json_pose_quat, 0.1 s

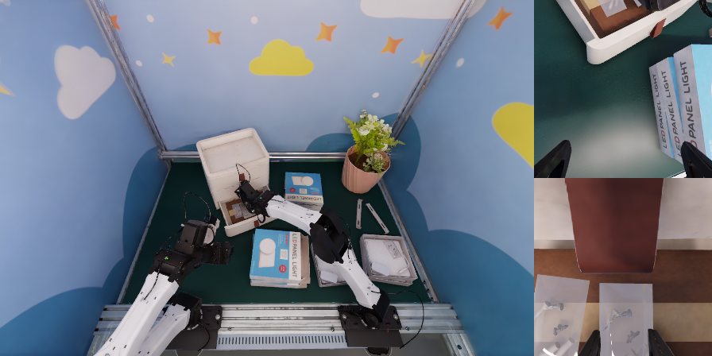R 414 121 66, 51 21 -83, 41 -91 2, 38. L 188 215 149, 49 -33 -81, -20 -94 26, 92. Camera -127 59 897, 65 -1 -76, 0 -100 1
{"right": {"position": [0.414, 0.121, 0.066], "rotation": [0.052, -0.935, -0.202, -0.286], "gripper": 0.038}, "left": {"position": [0.188, 0.215, 0.149], "rotation": [0.155, 0.949, -0.060, 0.269], "gripper": 0.092}}

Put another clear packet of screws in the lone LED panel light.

{"right": {"position": [0.407, 0.117, 0.119], "rotation": [0.055, -0.931, -0.201, -0.298], "gripper": 0.011}, "left": {"gripper": 0.093}}
